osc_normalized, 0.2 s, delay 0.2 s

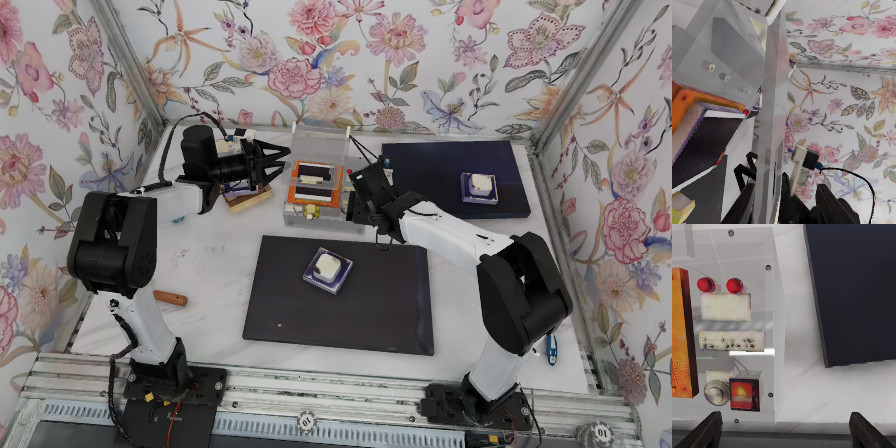R 392 -82 123, 66 6 -75, -2 -100 -9, 81. L 449 126 207, 43 -89 -12, 12 -7 99, 40. Camera -149 -29 865, 55 4 -83, 7 -100 1

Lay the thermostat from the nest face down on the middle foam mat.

[0.019, 0.056, 0.015, -0.006, -0.006, -0.002, -0.99, 0.084, -0.007, 0.120, -0.058, 0.106, 0.006, 0.14]
